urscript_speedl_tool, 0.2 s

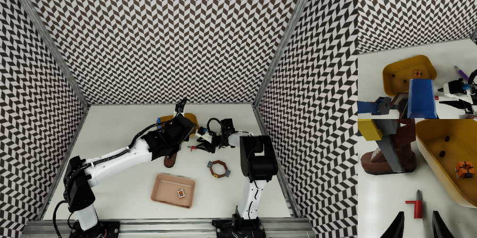R 98 834 507, -80 56 21, 25 0 97, 35. L 0 621 480, 16 47 87, 98 1 -19, 12. Camera 892, -1 77 63, 100 1 0

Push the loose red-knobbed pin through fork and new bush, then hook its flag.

speedl(in_tool([-0.011, -0.004, 0.000, -0.02, -0.03, 0.04]), a=5) # right
rq_move(159) # right
speedl(in_tool([0.000, 0.000, 0.000, 0.00, 0.00, 0.00]), a=5) # left
rq_move(255) # left
